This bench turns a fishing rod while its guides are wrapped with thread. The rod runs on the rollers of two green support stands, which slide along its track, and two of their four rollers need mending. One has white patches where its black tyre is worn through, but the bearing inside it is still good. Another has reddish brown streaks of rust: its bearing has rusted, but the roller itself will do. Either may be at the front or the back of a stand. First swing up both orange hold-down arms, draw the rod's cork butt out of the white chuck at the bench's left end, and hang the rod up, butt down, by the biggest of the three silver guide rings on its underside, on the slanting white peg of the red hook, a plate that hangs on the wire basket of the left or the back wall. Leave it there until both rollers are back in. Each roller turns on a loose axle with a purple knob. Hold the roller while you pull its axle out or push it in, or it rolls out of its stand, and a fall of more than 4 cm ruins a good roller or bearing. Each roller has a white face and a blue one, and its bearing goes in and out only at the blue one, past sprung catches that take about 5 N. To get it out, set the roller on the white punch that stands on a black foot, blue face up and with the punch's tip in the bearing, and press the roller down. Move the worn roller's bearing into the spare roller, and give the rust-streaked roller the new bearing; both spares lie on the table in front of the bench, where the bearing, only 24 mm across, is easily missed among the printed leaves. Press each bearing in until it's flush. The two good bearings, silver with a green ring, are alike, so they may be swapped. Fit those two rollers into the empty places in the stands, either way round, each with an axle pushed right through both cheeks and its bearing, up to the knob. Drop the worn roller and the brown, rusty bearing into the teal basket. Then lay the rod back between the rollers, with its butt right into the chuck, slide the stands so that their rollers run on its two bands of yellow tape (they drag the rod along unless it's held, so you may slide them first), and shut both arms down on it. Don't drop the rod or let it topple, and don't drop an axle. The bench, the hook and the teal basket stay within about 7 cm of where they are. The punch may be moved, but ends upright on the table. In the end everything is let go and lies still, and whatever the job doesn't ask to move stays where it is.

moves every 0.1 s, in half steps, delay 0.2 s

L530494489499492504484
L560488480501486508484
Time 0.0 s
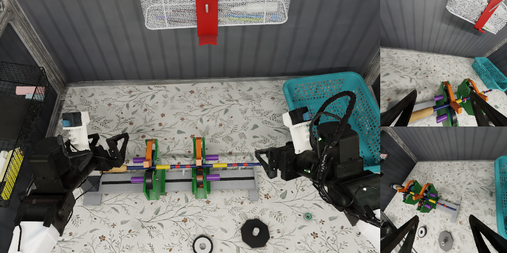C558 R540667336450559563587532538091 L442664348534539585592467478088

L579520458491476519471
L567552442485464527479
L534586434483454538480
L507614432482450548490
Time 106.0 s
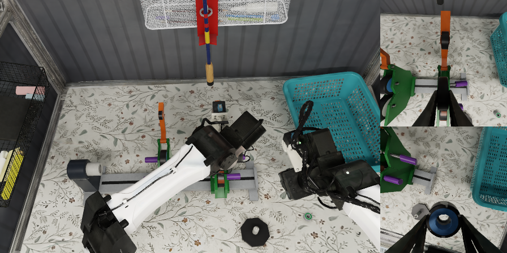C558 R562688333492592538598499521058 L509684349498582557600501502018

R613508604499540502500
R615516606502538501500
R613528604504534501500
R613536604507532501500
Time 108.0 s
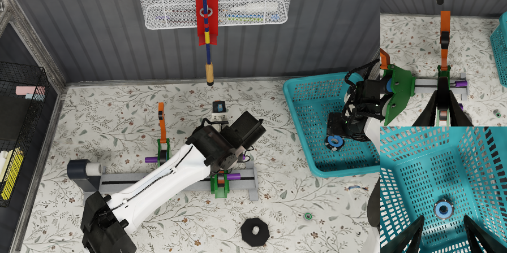C558 R604711374509591540598499480072 L509684349498582557600501502018

R397378421515528547494
R358406429515536571494
R330458434502542592494
R323490438489544604494
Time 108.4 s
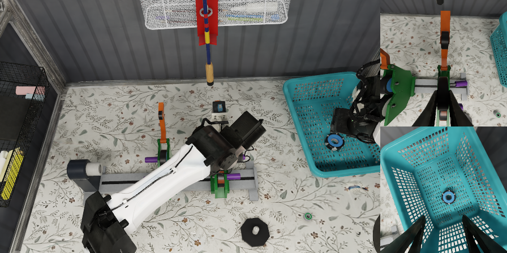C558 R594691366502587550594515470064 L509684349498582557600501502018

R325502442478546608494
R329498444471548610494
R328492445461546609494
R329490446452544610494
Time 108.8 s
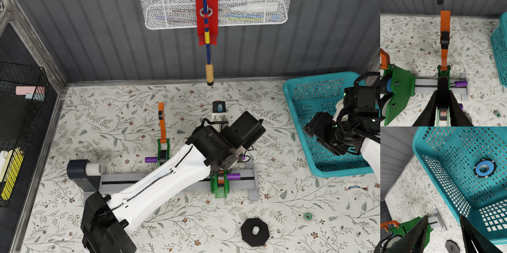C558 R565692356467583545564555446055 L509684349498582557600501502018

R343498448443540599494
R359510449437534591494
R380520459434530575494
R394534466432524566494
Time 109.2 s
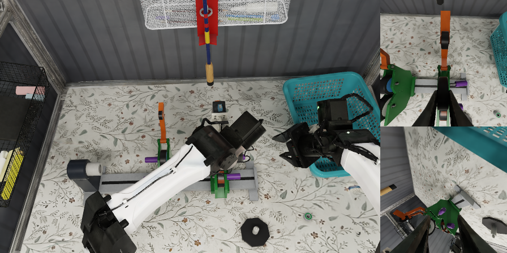C558 R545693350442573536529560425047 L509684349498582557600501502018

R418540481442518551495
R438540489453512539500
R464520493470508525500
R478508492483504517500
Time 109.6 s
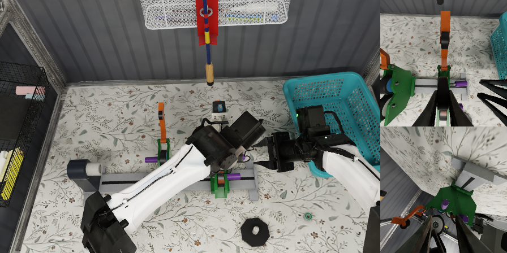C558 R531700349427564523505539408041 L509684349498582557600501502018

R485498487491500511500
R488500487493498508500
R489502485495496506500
R490502484495496506500
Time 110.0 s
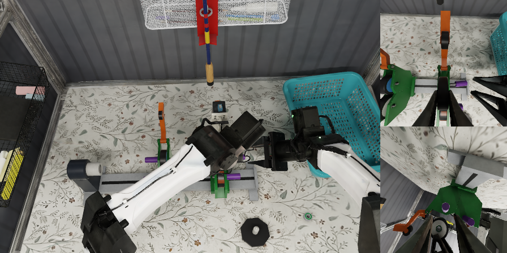C558 R530700350425562523501536407041 L509684349498582557600501502018

R492504485495496503500
R493506486
R498504490
R501506493
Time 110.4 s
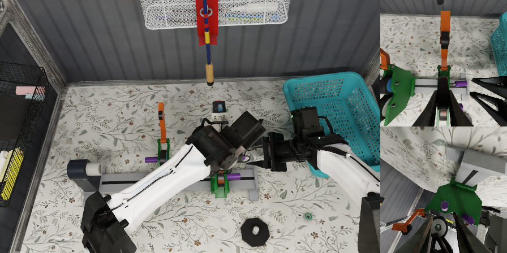C558 R529700348423560521502535406041 L509684349498582557600501502018

R502504494
R503502497
hold
hold
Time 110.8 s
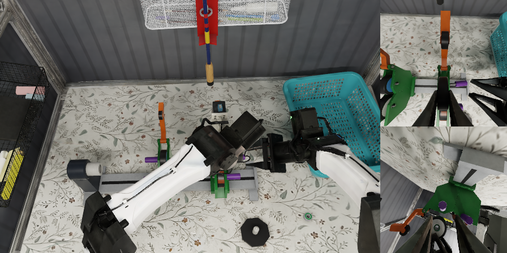C558 R529700348423560520502534406041 L509684349498582557600501502018

hold
hold
hold
hold
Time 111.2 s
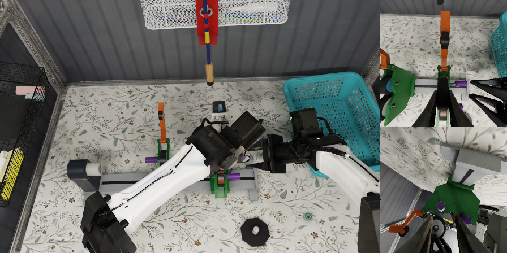C558 R529701347423561520502533406041 L509684349498582557600501502018

R489502512 L498508499499500502508
R479508521 L498516499
R473520519502500501495 L500520500
R470528516500502500495 L501524498
R471522518503504500495 L500516500
R473522519 L500508500500500500500
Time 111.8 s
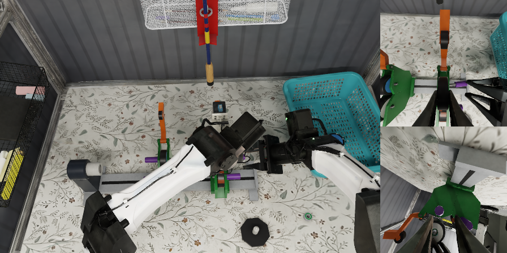C558 R526704348423561517503532405036 L509685349498582557600501502018

R483514517504504498500 L500506500
R493506518504504498500 L500504500
R500502516504504498500 L498506499
R501500514504504498500 L497506497
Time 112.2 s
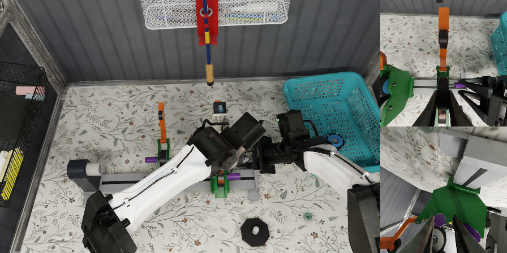C558 R522705349422560518503532405034 L510686350498582557600500502018

R501502514504504498500 L497506497
R501502514504504498500 L497506497
R499502513504504498495 L497506497
R501502511503504497495 L497504497
R502504510503504497495
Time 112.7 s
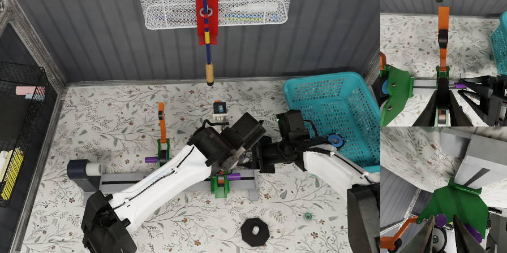C558 R522705349422560519503533406032 L509686350498582557600501502018

R500502506501502498495
R499502504501502498495
R499500502500500500495 L500496500
R498500499500500500495
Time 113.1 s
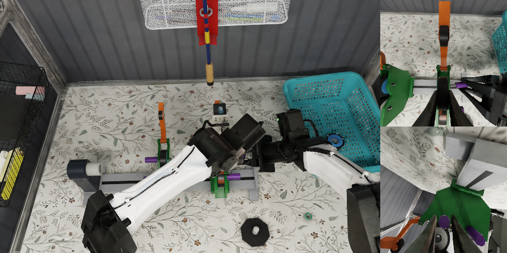C558 R523705351423561521502534406024 L509687349498582557600501502018

R498500499500500500495 L500496500
R498500499500500500495 L500496500
R498500499500500500495
R500500500500500500495
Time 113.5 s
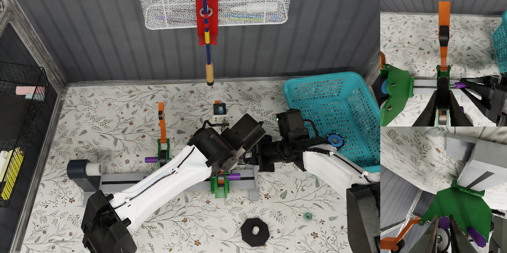C558 R522705351423561521501534406018 L509687349498582557600501502018

R501500498500500500495
R501500498500500500495
R501500498500500500495
R506490500502500501508 L498502499
